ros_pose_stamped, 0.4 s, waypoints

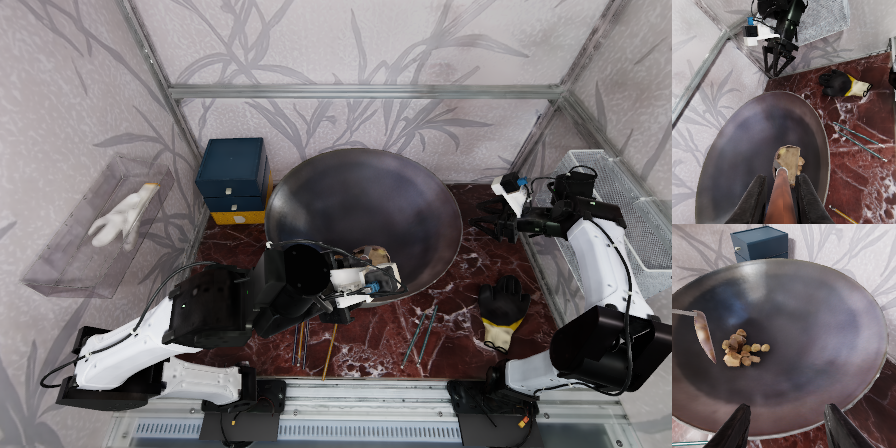R 350 -263 301, 48 76 -44, 84 -54 -1, 50. L 121 27 438, 54 -73 -43, -79 -26 -55, 19. Camera -117 70 881, 60 1 -80, 1 -100 -1
right_pose: {position: {x: 0.3497, y: -0.2633, z: 0.3011}, orientation: {x: -0.746, y: -0.403, z: -0.463, w: 0.259}}
right_gripper: {position: 0.0501}
left_pose: {position: {x: 0.1209, y: 0.0273, z: 0.4378}, orientation: {x: 0.591, y: -0.603, z: 0.531, w: 0.075}}
left_gripper: {position: 0.0189}

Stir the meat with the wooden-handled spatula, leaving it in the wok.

right_pose: {position: {x: 0.3501, y: -0.2634, z: 0.3005}, orientation: {x: -0.746, y: -0.403, z: -0.463, w: 0.259}}
left_pose: {position: {x: 0.1298, y: -0.0036, z: 0.4562}, orientation: {x: 0.631, y: -0.581, z: 0.514, w: 0.008}}
left_gripper: {position: 0.0000}
